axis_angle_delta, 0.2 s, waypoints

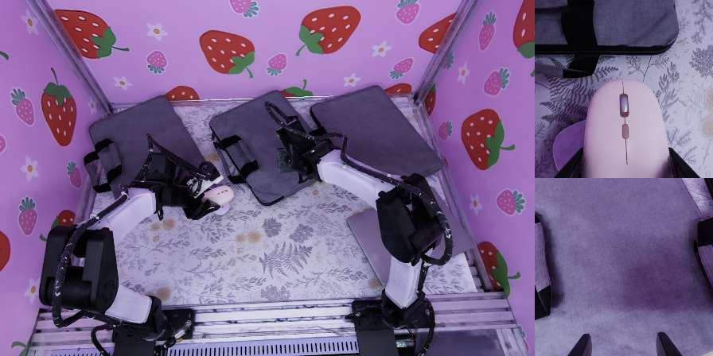R 430 -71 111, 59 13 -80, 12 -99 -7, 48. L 319 162 80, 27 -59 -76, -88 -46 5, 59. Camera -89 5 910, 49 -1 -87, -4 -100 -2

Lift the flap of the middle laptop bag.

right position: 3.2 5.5 0.4; rotation: -0.03 -0.53 0.84 13.2; gripper: 4.7
left position: 6.9 1.9 2.2; rotation: -0.66 -0.69 0.29 7.2; gripper: 5.3
